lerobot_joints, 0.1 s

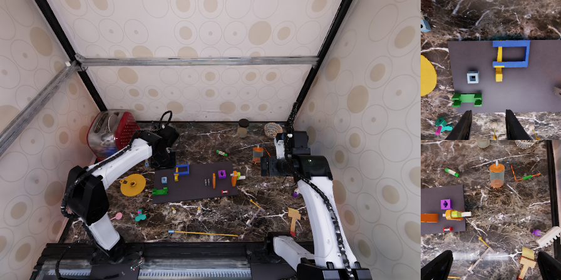R joints 0 62 74 -70 1 0, 250 -309 267, 52 0 -86, 0 -100 0, 95. L joints -32 102 86 -65 -6 -35, 320 134 148, 18 0 -98, 8 -100 2, 39. Camera -127 -56 885, 64 -1 -77, -1 -100 0
{"right_j1.pos": -0.1, "right_j2.pos": 61.9, "right_j3.pos": 73.9, "right_j4.pos": -70.2, "right_j5.pos": 1.4, "right_j6.pos": 0.2, "right_grip.pos": 99, "left_j1.pos": -31.6, "left_j2.pos": 101.7, "left_j3.pos": 85.6, "left_j4.pos": -64.9, "left_j5.pos": -5.6, "left_j6.pos": -34.6, "left_grip.pos": 41}

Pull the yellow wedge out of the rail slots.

{"right_j1.pos": -0.1, "right_j2.pos": 61.9, "right_j3.pos": 73.9, "right_j4.pos": -70.2, "right_j5.pos": 1.4, "right_j6.pos": 0.2, "right_grip.pos": 99, "left_j1.pos": -31.7, "left_j2.pos": 107.5, "left_j3.pos": 87.6, "left_j4.pos": -65.4, "left_j5.pos": -2.2, "left_j6.pos": -35.6, "left_grip.pos": 40}
